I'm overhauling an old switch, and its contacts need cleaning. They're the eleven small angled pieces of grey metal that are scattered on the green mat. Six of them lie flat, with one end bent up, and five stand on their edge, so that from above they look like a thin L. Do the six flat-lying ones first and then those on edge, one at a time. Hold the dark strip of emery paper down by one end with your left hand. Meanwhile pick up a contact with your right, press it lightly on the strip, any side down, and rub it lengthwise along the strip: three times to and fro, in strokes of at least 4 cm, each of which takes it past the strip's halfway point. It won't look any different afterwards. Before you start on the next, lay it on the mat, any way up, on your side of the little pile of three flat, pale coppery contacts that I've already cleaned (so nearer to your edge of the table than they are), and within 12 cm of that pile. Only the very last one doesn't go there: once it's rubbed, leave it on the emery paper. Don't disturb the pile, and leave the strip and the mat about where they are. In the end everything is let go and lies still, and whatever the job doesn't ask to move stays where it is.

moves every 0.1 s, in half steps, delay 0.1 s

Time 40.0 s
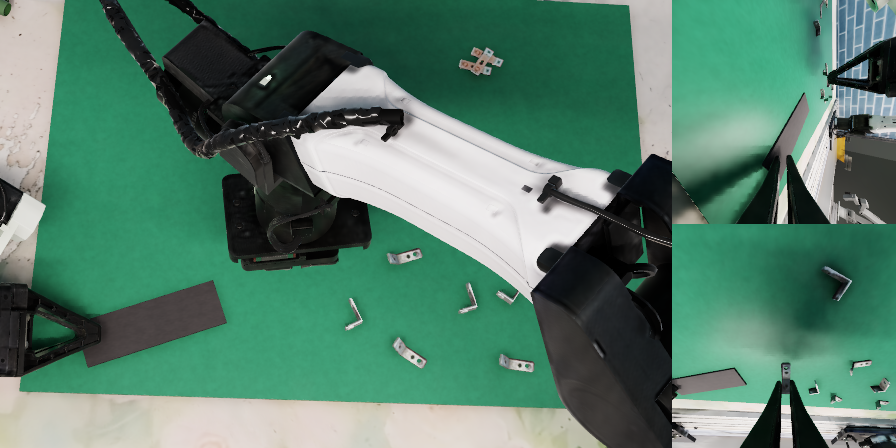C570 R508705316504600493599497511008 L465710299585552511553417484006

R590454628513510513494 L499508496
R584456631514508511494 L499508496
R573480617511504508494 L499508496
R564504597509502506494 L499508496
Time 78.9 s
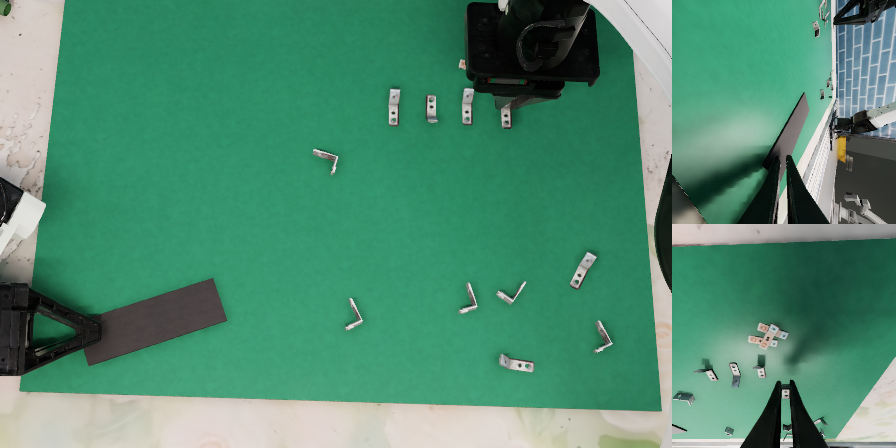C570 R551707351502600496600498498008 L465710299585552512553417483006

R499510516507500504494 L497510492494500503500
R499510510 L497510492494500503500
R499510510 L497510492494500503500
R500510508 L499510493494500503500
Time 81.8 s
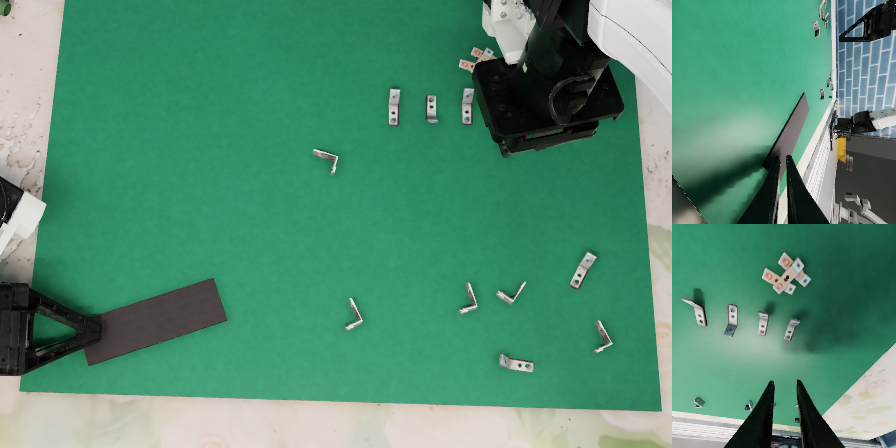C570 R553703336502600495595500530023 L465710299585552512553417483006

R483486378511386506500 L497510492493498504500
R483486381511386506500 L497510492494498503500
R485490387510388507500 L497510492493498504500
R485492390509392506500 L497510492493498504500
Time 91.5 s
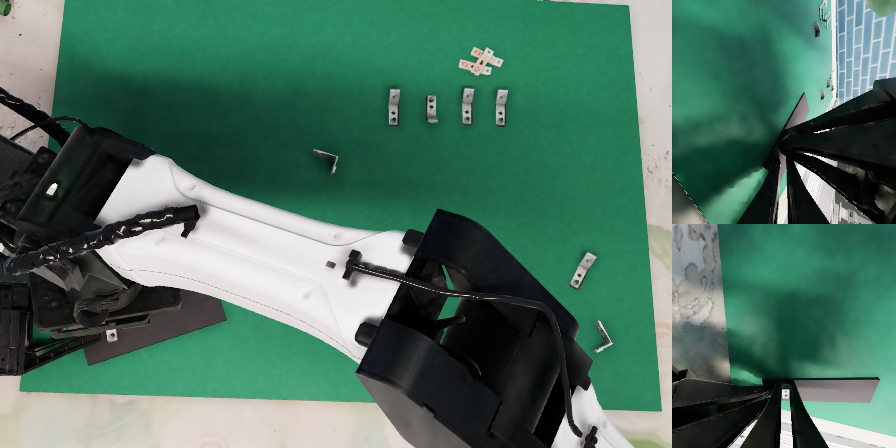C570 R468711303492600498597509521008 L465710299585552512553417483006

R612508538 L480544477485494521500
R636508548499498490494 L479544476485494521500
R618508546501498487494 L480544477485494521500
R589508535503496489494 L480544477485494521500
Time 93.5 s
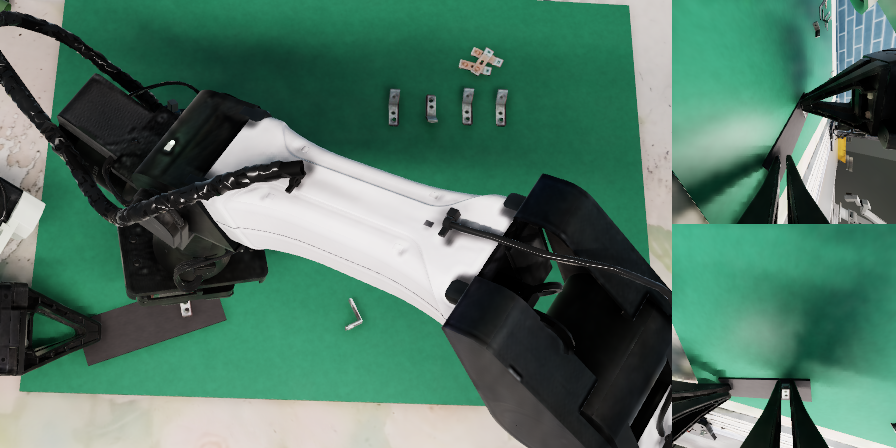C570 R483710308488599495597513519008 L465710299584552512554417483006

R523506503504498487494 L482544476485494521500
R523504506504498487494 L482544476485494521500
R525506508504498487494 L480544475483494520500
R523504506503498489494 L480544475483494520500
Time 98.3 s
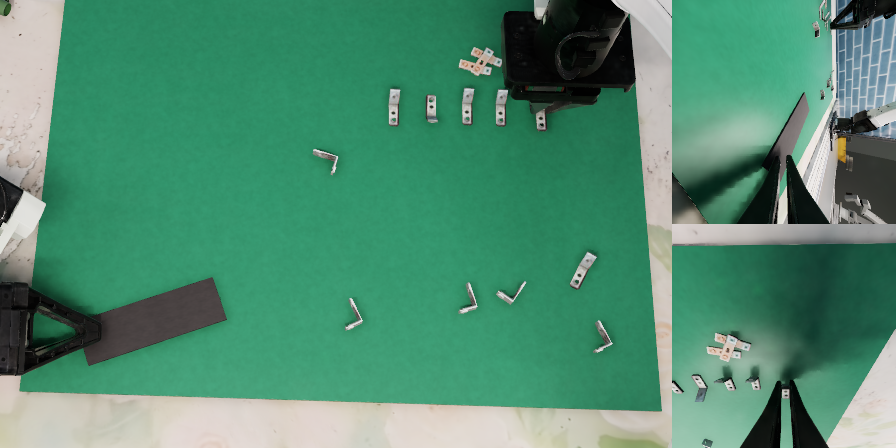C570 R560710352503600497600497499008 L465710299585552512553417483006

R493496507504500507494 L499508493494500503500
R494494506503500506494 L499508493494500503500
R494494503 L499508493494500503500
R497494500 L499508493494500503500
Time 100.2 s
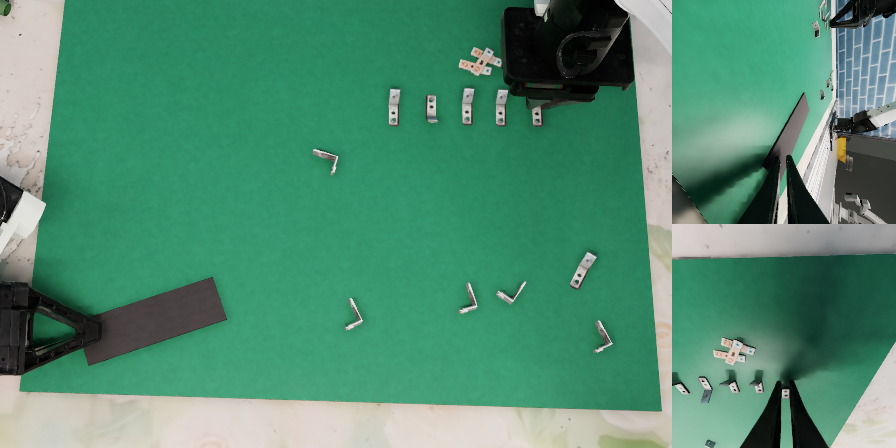C570 R559710353500600499600500498008 L465710299585552512553417483006

L499508493494500503500
L499508493496500504500
L499508493494500503500
R500500500500500500514 L499508493494500503500
R500498500500500500512 L499508493494500503500
R500482500500500500509 L499508493494500503500
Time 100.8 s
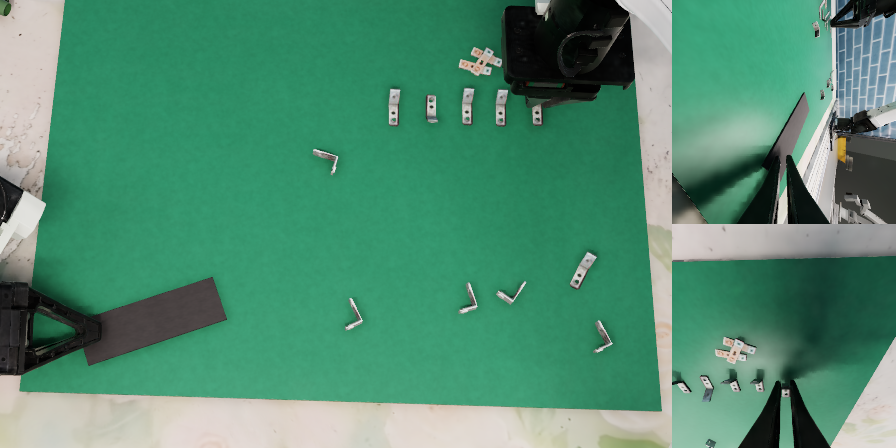C570 R559710353500600499600500498014 L465710299585552512553417483006

R500466500 L497508492494500503500
R504450487500506500500 L497508492496500504500
R506438480503510500500 L499508493494500503500
R514444446503526500500 L499508493496500504500
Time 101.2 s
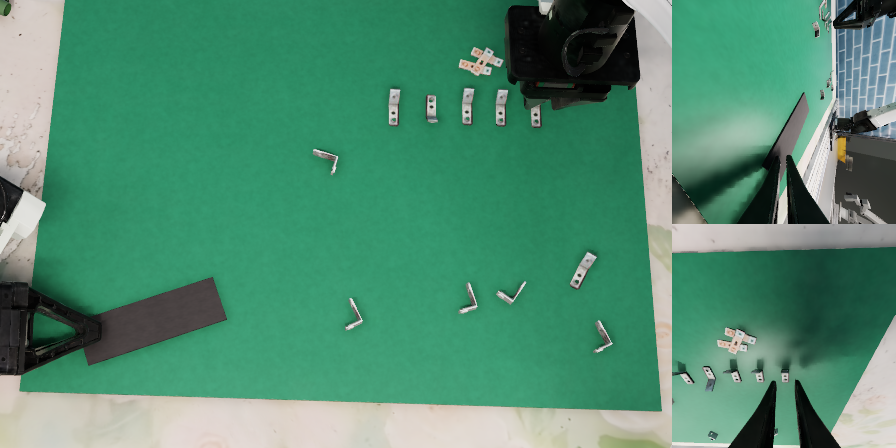C570 R560706351501600498600499498019 L465710299585552512553417483006

R522458412500540500500 L497508492494500503500
R531496378496552499505 L497508492494500503500
R535520374499560499505 L497508492494500503500
R531530384501562499500 L499508493494500503500
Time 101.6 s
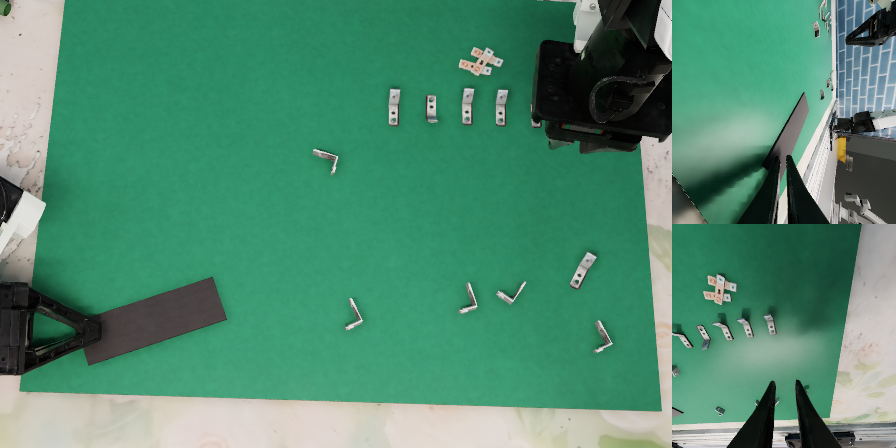C570 R563700335501600498598499483022 L465710299585552512553417483006

R529526399506562500500 L499508493496500504500
R521516439508552500500 L497508492494500503500
R514512466508540500500 L497508492494500503500
R506510494506526500500 L499508493494500503500
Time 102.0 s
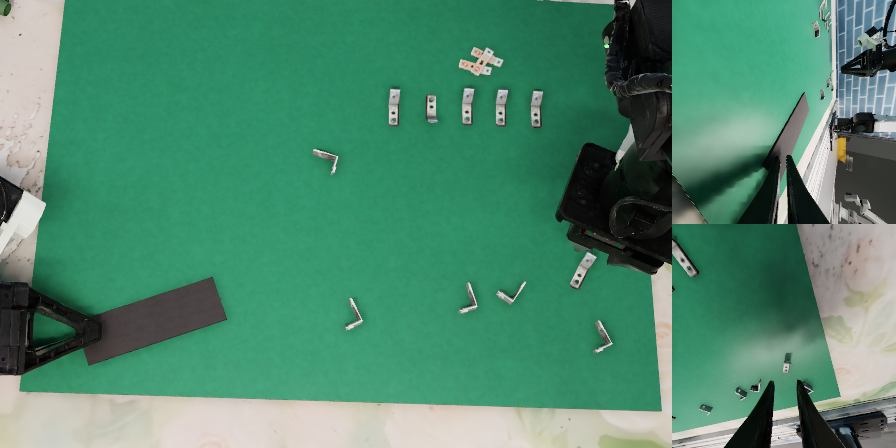C570 R568703315501600497591498458023 L465710299585552512553417483006

R504512504503518500500 L497508492494500503500
R501510510501512501500 L499508493496500504500
R503508508501508501500 L499508493494500503500
R501508507500506500500 L499508493494500503500
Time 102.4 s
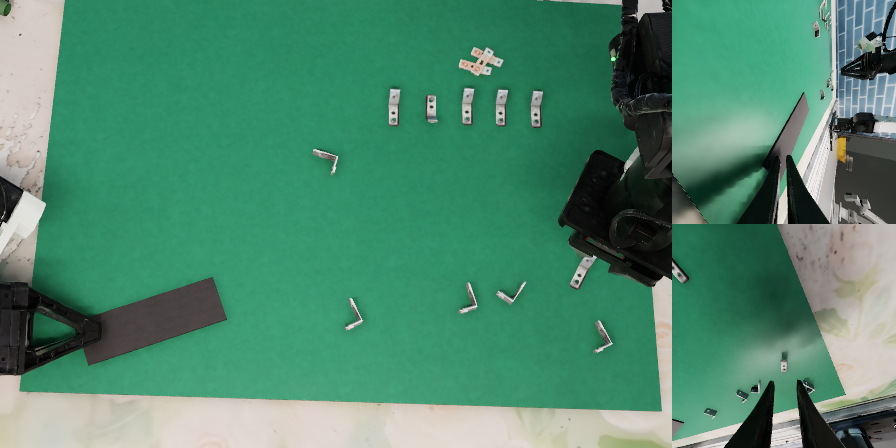C570 R568703314501600499588499452023 L465710299585552512553417483006

R501508504 L499508493494500503500
R500508503 L497508492496500504500
R500508503 L499508493496500504500
R500508500 L497508492494500503500
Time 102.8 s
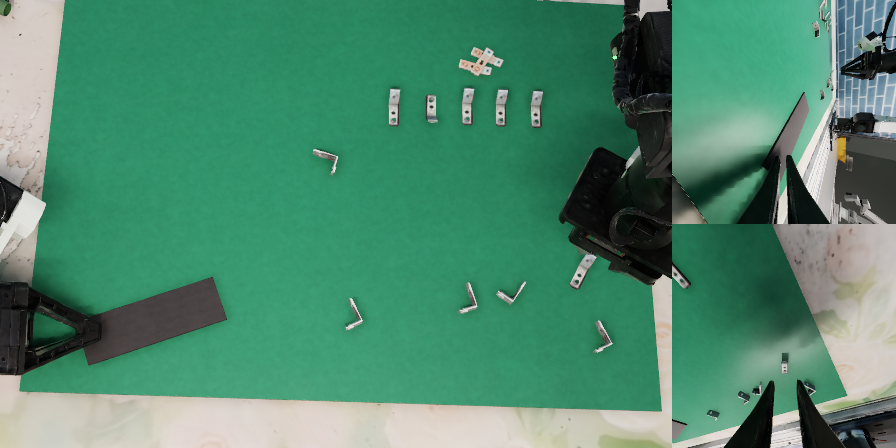C570 R568703315501600500587499450023 L465710299585552512553417483006

R500508500 L497508492494500503500
R500506497 L497508492494500503500
L499508493496500504500
L497508492494500503500
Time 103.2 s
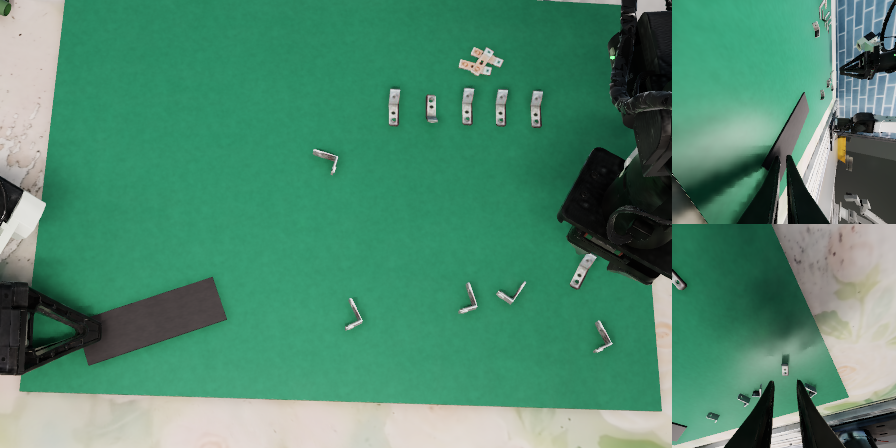C570 R568704315501600499586499450023 L465710299585552512553417483006

L497508492494500503500
L497508492494500503500
L499508493496500504500
R500508500500498500500 L499508493496500504500
R499516501500496500500 L499508493494500503500
R499528501 L497508492494500503500
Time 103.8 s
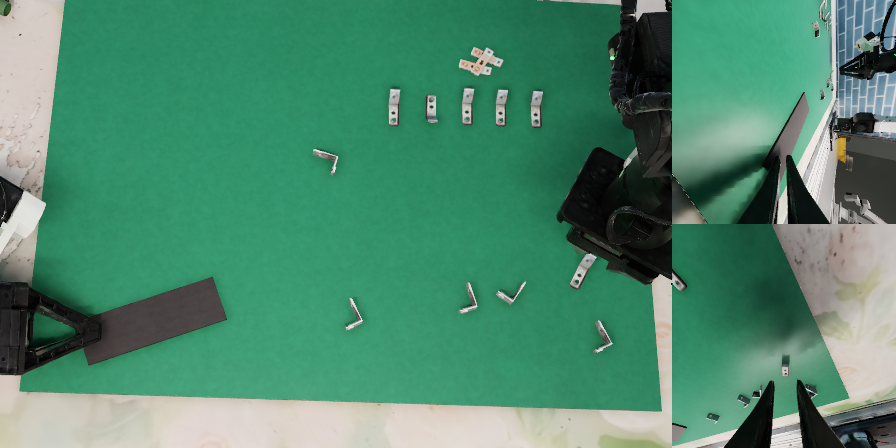C570 R568704315501600499586499450023 L465710299585552512553417483006

R499534504 L497508492494500503500
R499532507 L497508492494500503500
R499526510 L499508490494500503500
R499514510 L499508490494500503500
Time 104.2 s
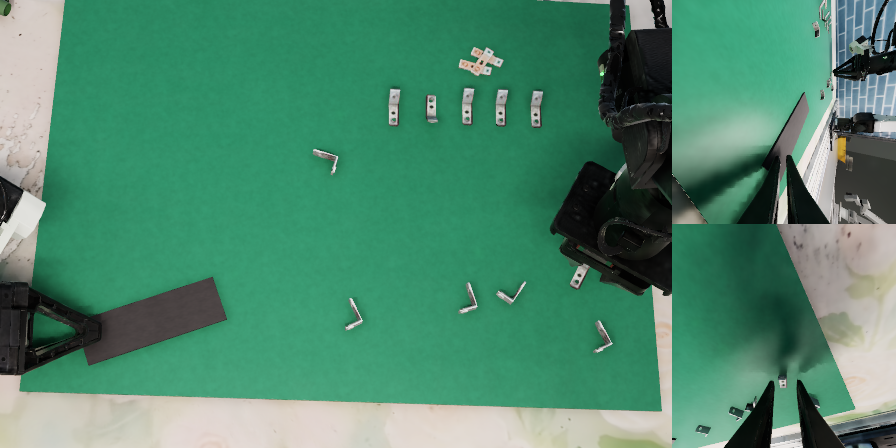C570 R568710314501600497586498450023 L465710299585552512553417483006

R497506508 L497508492496500504500
R499500507 L499508490494500503500
R499498504 L499508493494500503500
R499498504 L497508492494500503500
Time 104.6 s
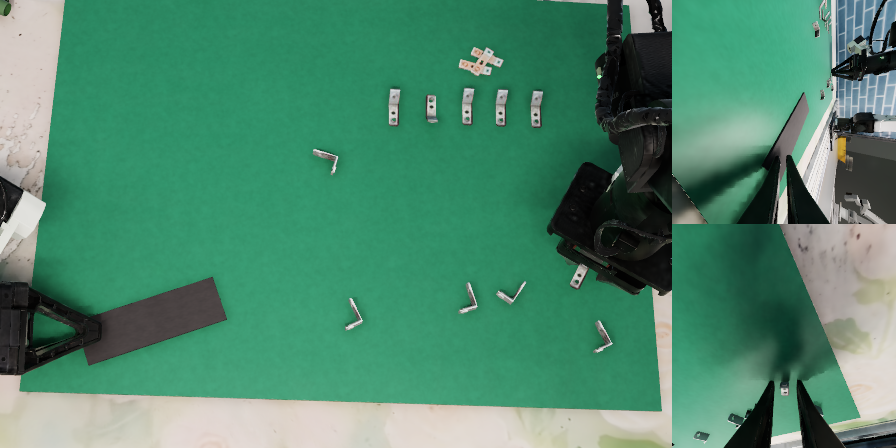C570 R568711315501600499586499450023 L465710299585552512553417483006

L497508492494500503500
L499508490494500503500
L499508490494500503500
R500498503500498500477 L497508492494500503500
R500498503500498500477 L497508492494500503500
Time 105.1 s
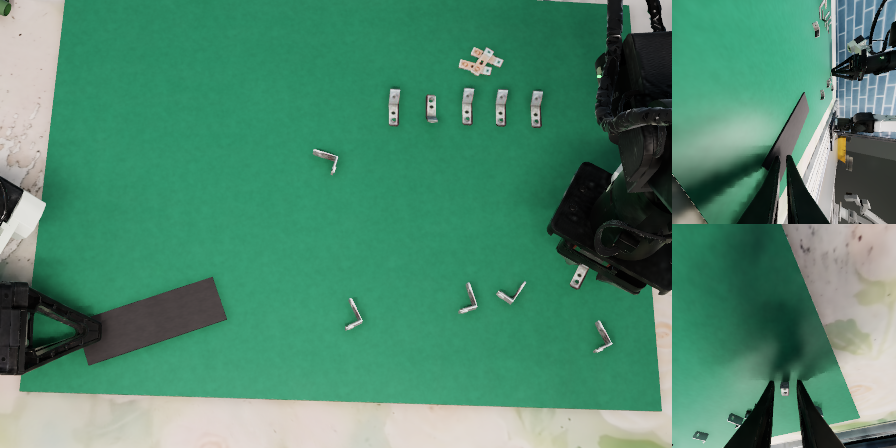C570 R568711315501600499587499451016 L465710299585552512553417483006

R499498501500498500493 L497508492494500503500
R499498501500500500494 L499508490496500504500
R500498503500500500494 L499508490494500503500
R500498503500500500494 L499508490494500503500
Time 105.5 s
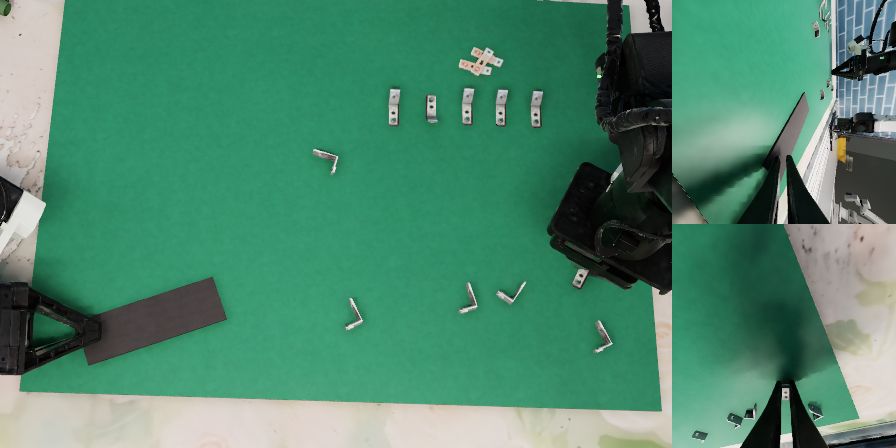C570 R568711315501600499587499451008 L465710299585552512553417483006

R500480503 L499508490494500503500
R500462503 L499508490494500503500
R490446501501498501494 L494514489493498507500
R482440496501496501494 L493520487490498510500
R458444489501490501494 L489528483487496513500
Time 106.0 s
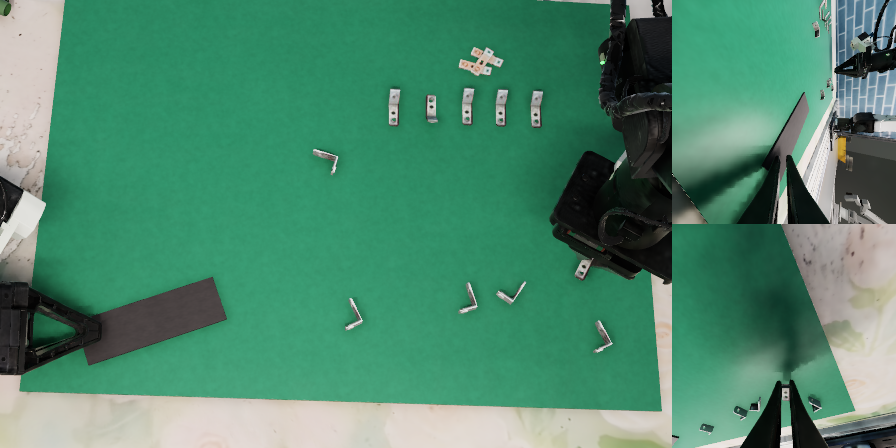C570 R568707316501600499587499452008 L465710299585552512553417483006

R433452485500484503494 L484534479486494517500
R400470479499478504494 L482540476485494518500
R380482479499476504494 L479546473482494521500
R354488479500470506494 L479546473482494521500
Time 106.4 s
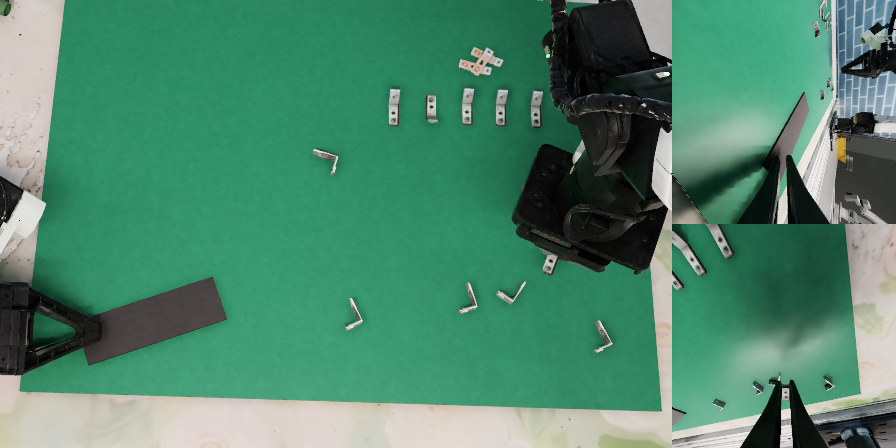C570 R556702315500600499593500463007 L465710299584552512553417483006

R342496481500468506494 L479544473482494521500
R333500481497468506494 L480544475483494520500
R332500482499468507494 L480544475483494520500
R330498484499468507494 L480544475483494520500
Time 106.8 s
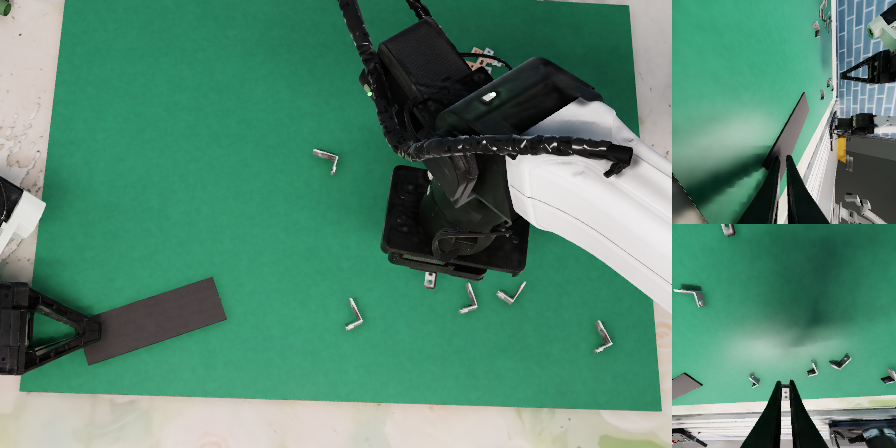C570 R530702312498600499599502487007 L465710299584552512554417483006

R332498482500468506494 L480544475483494520500
R344498481500470506494 L480544475483494520500
R358500481499470504494 L480544475485494521500
R390510481497476503494 L480544475485494521500
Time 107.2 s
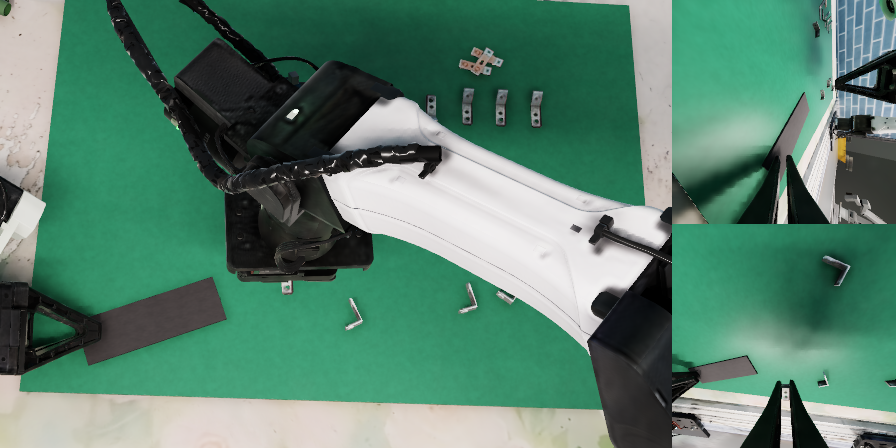C570 R501702310494600499599506508007 L465710299584552512553417483006

R409520483497480500494 L480544475483494520500
R443530483496484499494 L480544475483494520500
R462534487496488499494 L480544475483494520500
R482528490497492500494 L480544475483494520500
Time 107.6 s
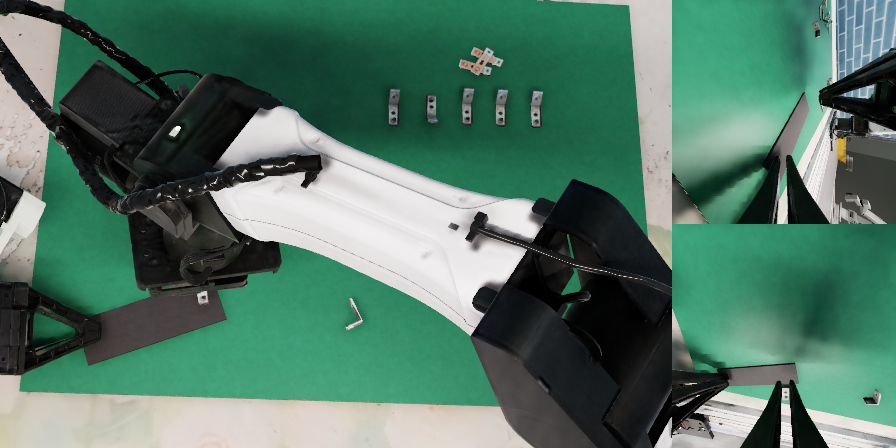C570 R486706309494600497598507519007 L465710299584552512554417483006

R486522494 L480544475485494521500
R487516496 L480544475485494521500
R490518496 L480544475483494520500
R493518493 L480544475483494520500
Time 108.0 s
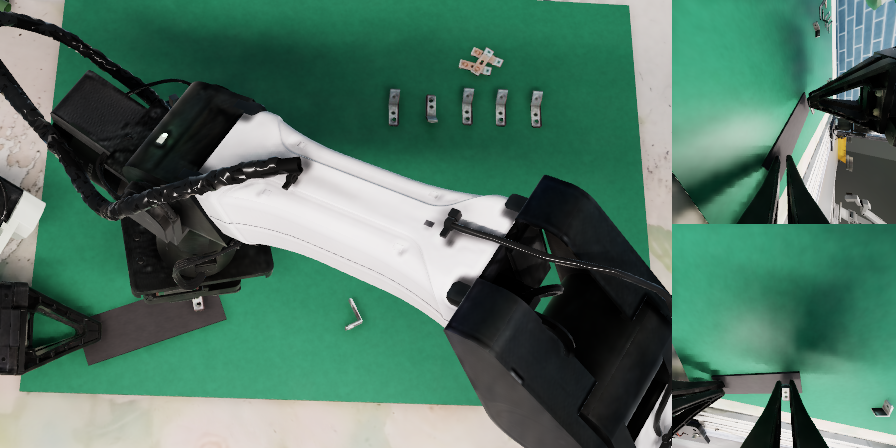C570 R485709309494600497598507520007 L465710299584552512554417483006

R499518490 L480544475483494520500
R500516489 L480544475483494520500
R500514489 L480544475483494520500
R500512489 L480544475483494520500
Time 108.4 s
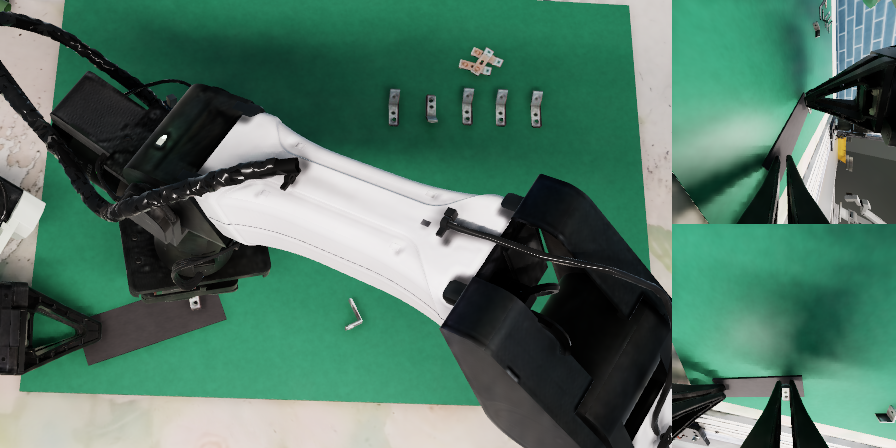C570 R485709309493600497598507520007 L465710299584552512554417483006

R500512489 L480544475485494521500
R500510489 L480544475485494521500
R499508493 L480544475485494521500
R500504497 L480544475483494520500
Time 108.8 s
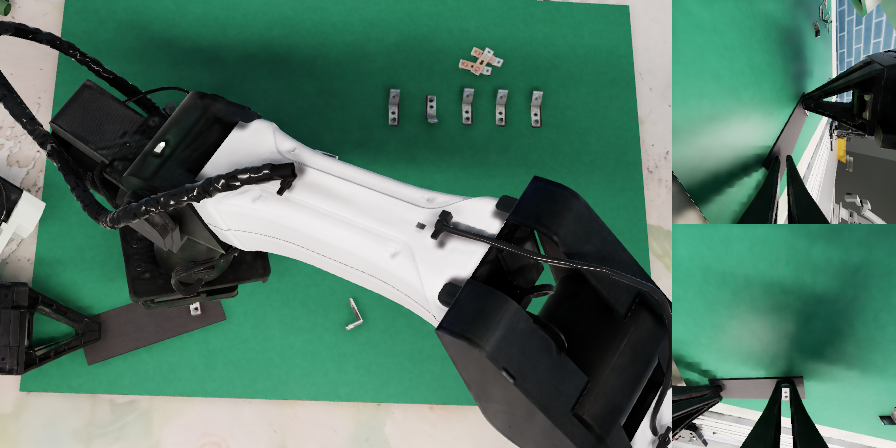C570 R485711308494600496598507521008 L465710299584552512554417483006

L480544475483494520500
R469502486 L480544475483494520500
R438502475 L480544475483494520500
R409500464 L480544475483494520500
R397500457 L480544475483494520500
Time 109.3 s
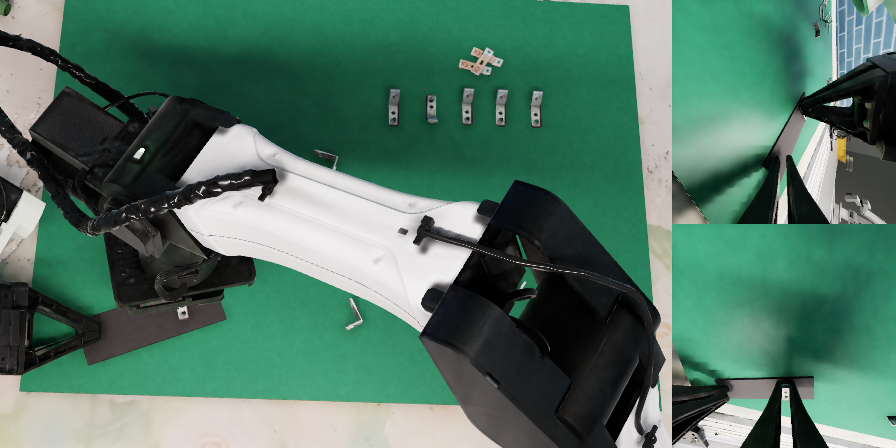C570 R480711306494600497597507523008 L465710299584552512554417483006

R422500465497506503494 L480544475485494521500
R449500475496508504494 L480544475485494521500
R482500487494510503494 L480544475483494520500
R484500490494508503494 L480544475483494520500
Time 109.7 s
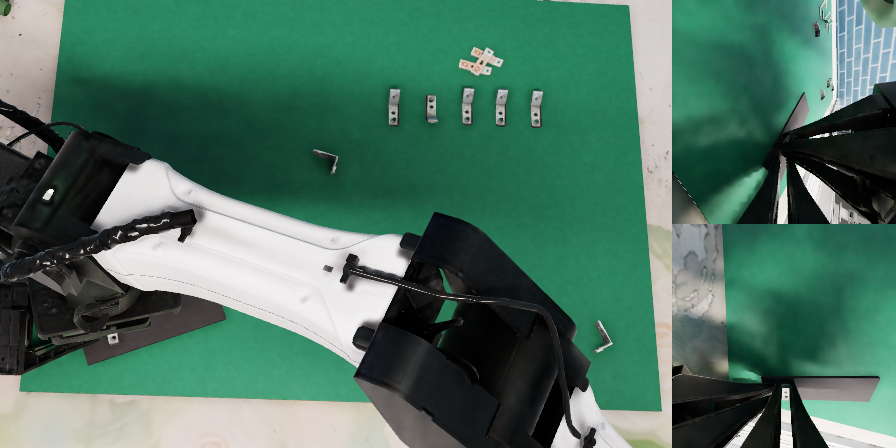C570 R469711302493600497597507524008 L465710299584552512554417483006

R530504510496506501494 L480544475483494520500
R575506527497504497494 L480544475483494520500
R608506539 L480544475485494521500
R632506549497504492494 L480544475483494520500
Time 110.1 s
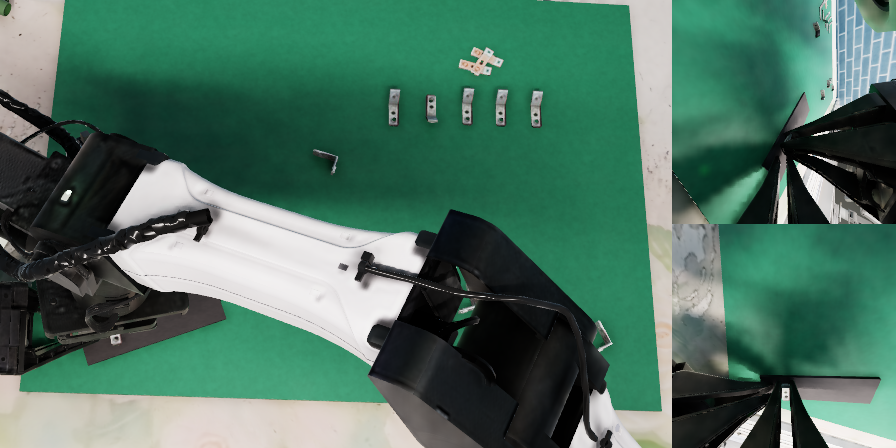C570 R471711302489599496597512523008 L464710299584552512554417483006

R616506548500504489494 L480544475483494520500
R592506538503502489494 L480544475483494520500
R523504508504500487494 L480544475483494520500
R472502486504500487494 L480544475483494520500
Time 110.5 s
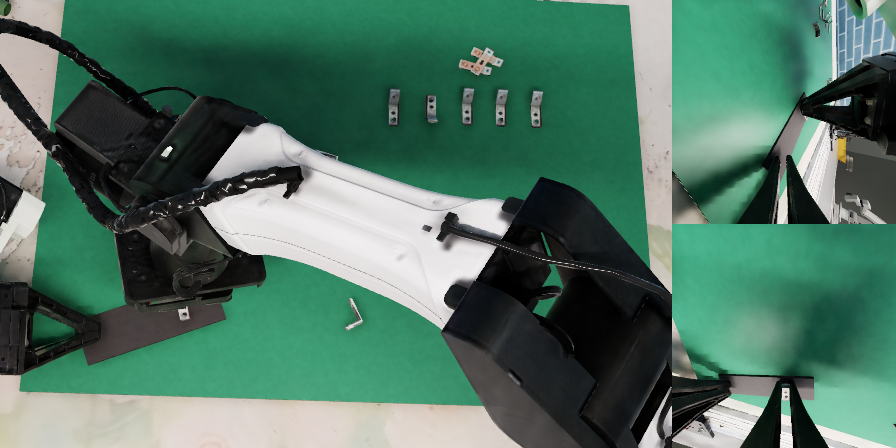C570 R483711307487599494597514521008 L464710299584552512554417483006

R433502473504502487494 L480544475483494520500
R404500461504504490494 L480544475483494520500
R416500462501504496494 L480544475485494521500
R443500472499508499494 L480544475485494521500
